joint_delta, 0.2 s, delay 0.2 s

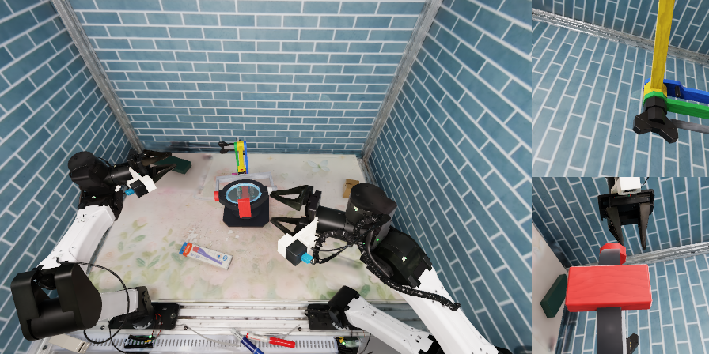R joints 40 42 67 -34 -28 -81, 134 -90 425, 36 92 -13, 27 3 96, 71. L joints 12 72 54 35 80 58, 314 201 386, 36 -93 5, -22 -14 -97, 34. Camera -151 -63 861, 65 -1 -76, 0 -100 1

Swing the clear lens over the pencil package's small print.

R594515487544624514501 L500500500500500500501
